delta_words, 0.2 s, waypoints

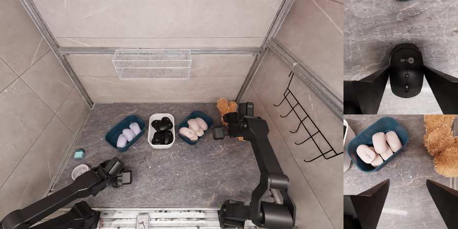R 281 608 393, -5 88 47, 99 0 11, 65. L -281 765 225, -3 92 39, 100 0 9, 56. Camera 803, 0 76 65, 100 0 0

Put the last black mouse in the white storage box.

R right 0 tipaway 0 open 1 L right 4 up 5 away 4 cw 1 close 11
